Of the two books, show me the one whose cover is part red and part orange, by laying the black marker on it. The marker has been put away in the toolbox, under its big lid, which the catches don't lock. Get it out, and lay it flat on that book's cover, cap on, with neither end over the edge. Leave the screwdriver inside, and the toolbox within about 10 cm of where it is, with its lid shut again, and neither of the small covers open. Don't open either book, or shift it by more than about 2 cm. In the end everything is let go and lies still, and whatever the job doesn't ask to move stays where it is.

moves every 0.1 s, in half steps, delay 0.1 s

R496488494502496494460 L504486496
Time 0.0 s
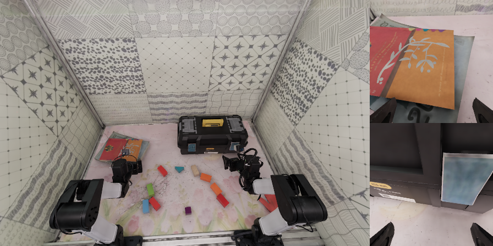C547 R567697370476541588597507523093 L421702364489548587599504510094

R495476488505492486460 L506474492
R491458480509484476476 L522450495503500488500
R485448475511480471500 L536432500505498474500
R479448471510474464500 L554426505506496460500
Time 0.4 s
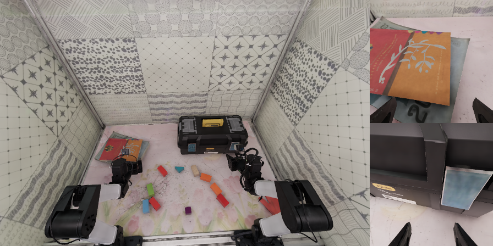C547 R567691369476539589597500526051 L423698363491548587600502510094

R475454469506472462500 L564424509504496450500
R473454473504470460500 L574436508503494446500
R473446481506470458500 L578448506501494444500
R473442489506468458500 L582458506501494442500
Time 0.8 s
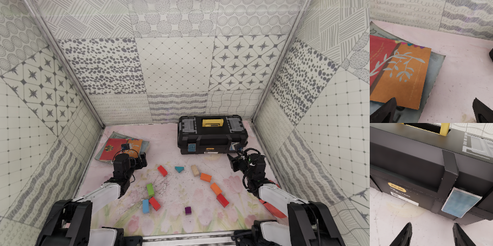C547 R564682365473537589591481536050 L433687365500545589598481509094

R472442491506468456500 L580460506503492440500
R472444495506468456500 L580458510505490440500
R470446497506468458500 L580454512509488440500
R470446503506468458500 L579456516509488440500
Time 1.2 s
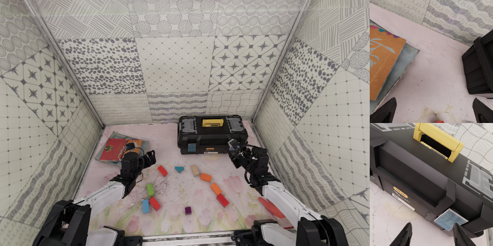C547 R561671366469537587580461545050 L448684364512545589589456510094

R470446509508466458500 L577458520511488440500
R469446515508466458500 L577460522513488439500
R469452521508466458500 L577456524515488439500
R469460527506466458500 L577452524515488437500
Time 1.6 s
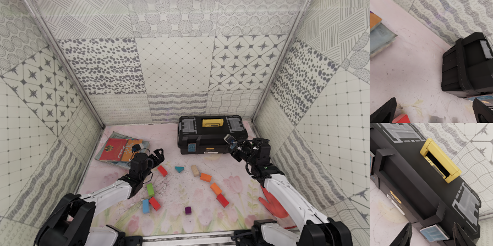C547 R558660369465538585563443552050 L461683364521541589574434513094

R468464531508466458500 L575448526517486437500
R468468535508466460500 L573446528517486435500
R468470539508466460500 L573446526517488435500
R468476542508466460500 L571444525517488435500
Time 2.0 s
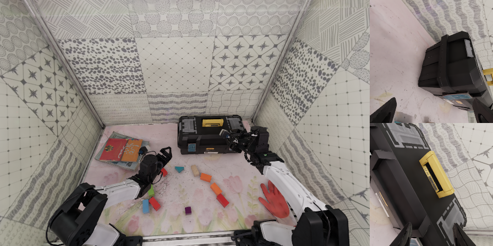C547 R555654376461542582543429556050 L474682365527533590554417514094

R468480542510466462500 L567444523517488437500
R473492527505472470500 L547446522516490449500
R475498521505474474500 L539450520514490455500
R477500519505476478500 L533452520514492459500
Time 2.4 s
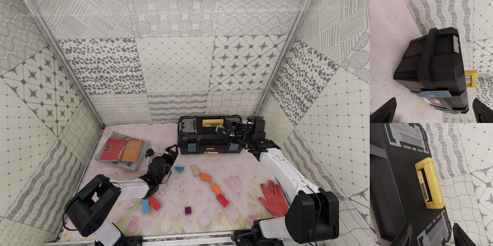C547 R552651384458545579522421557050 L484679367531523592532406513094

R477496523505478480500 L535456518512492461500
R477496519503480482500 L533462514512494465500
R479498515503482486500 L527466513509494470500
R479500511503484488500 L523466513509496472500
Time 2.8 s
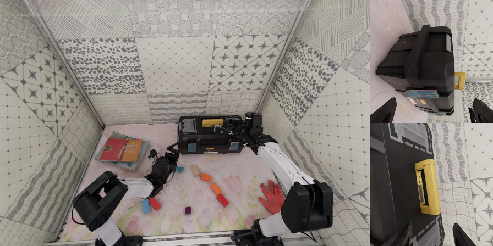C547 R551651388457547577510417556050 L489677368531516594518402511094

R482502509502486490500 L521468513509496476500
R481502511500486490500 L521470511509496476500
R479500511502486490500 L523474511509496478500
R482498509500488494500 L519476511507498480500
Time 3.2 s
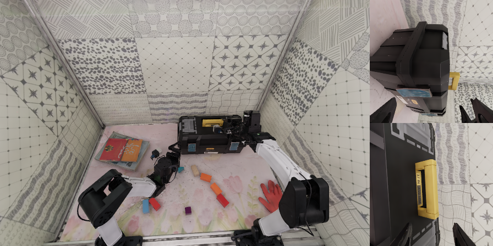C547 R550651390456548576502416554050 L492675369531512594509401510094

R484500501500490496500 L512476509507498486500
R486498499498492498500 L508476508507498488500
R486496497498492500500 L506478506506498490500
R486496497498494502500 L506478506506498492500
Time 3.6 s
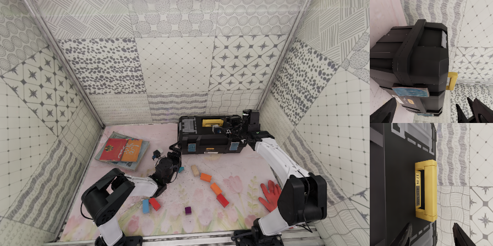C547 R550652391456549576499416554050 L493675369531511595505401510094

R486498497498494502500 L508480506506500494500
R488500497 L508484506506500494500
R492500498 L504492504
R496500500
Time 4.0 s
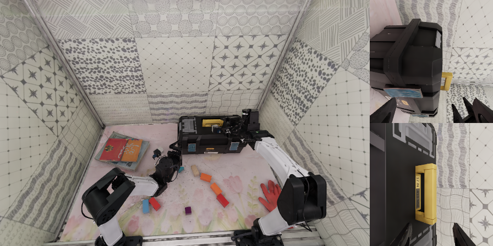C547 R548651391454549574498416554050 L494672370531507595502400507094

hold
hold
hold
hold
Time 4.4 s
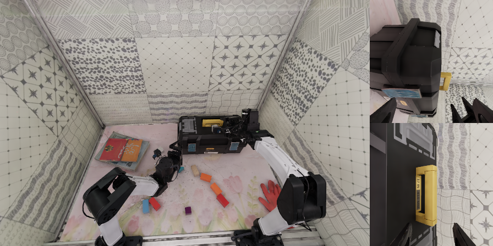C547 R548651391454549574498416554050 L494672370531506595501400506094

hold
R489514519 L502502502
R478528539496500500500 L502500506
R467540556 L504500510
R467542564496504500500 L503500512
R475530559500506500500 L503504512
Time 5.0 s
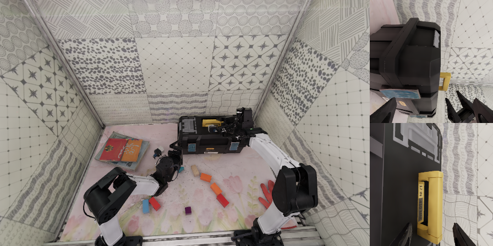C547 R543657396452552570496419558050 L495672371531506595501400506094

R481518555504508502500 L501506512
R486512551506508502500 L501506514
R486514551506508502500 L501504516
R492508538506506500500 L499506516
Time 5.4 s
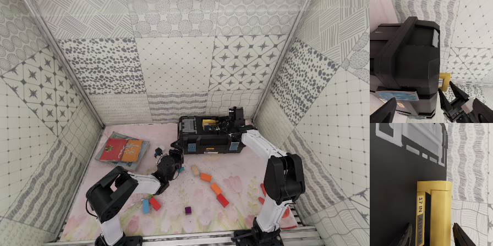C547 R538663403452554569496420559050 L496671372531505595501400505094

R499500524506506500500 L499508516496500504500
R505496512504506500500 L499510516494502504500
R506496510504506500500 L501512516494502504500
R506492510504506500460 L499514512494502504500
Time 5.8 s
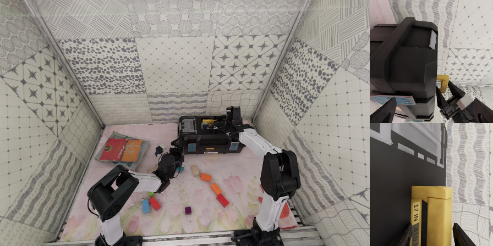C547 R537664406452553570496419558050 L496670375530504595500400505094

R506490510504506502460 L500518506494502504500
R505484516490506502469 L500518504494502504500
R505482520478504499476 L498514504494502504500
R505480518478504499476 L498514504494502504500
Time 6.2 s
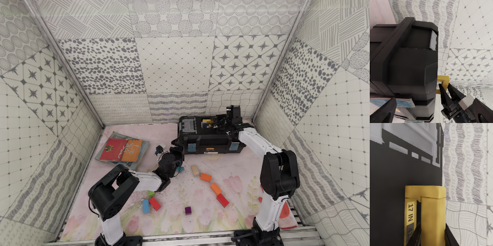C547 R537663408453554570497420560025 L496671375530505595500400505094

R507478514482504499476 L498512504496502504500
R510478508482502499490 L498510502
R510476510484502499490 L500506502
R510474508486502499490 L502504500
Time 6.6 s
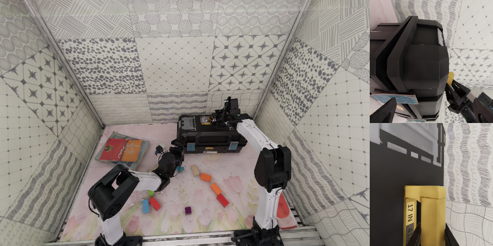C547 R536661411454562563497428569025 L496672376531507595501400507094

R508476506488500499490
R508480502492500500490
R508478502492500500490
R508478504492498500490
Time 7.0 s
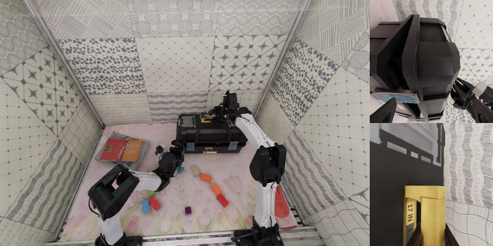C547 R536660413455567559497433574025 L496672376531508595502400507094

R508478504494498500490
R508482500
R508484496
R508484494
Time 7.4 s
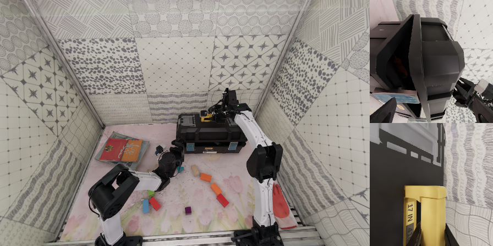C547 R535659414455569556497436577025 L496672376531508595502400507094

R508484496
R508484496
R508484496
R506486498
R506486500
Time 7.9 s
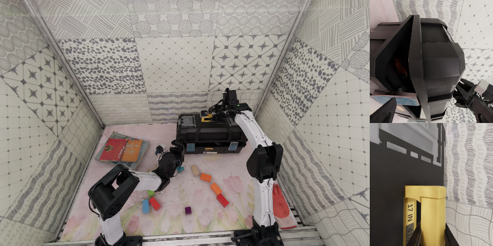C547 R536659414454570555497437577025 L496672376531508595502400507094

R504486500
R504486500
R504486500
R504488500
R502488502
R502488502
R502488500
R502488500
R502488500
R502488500
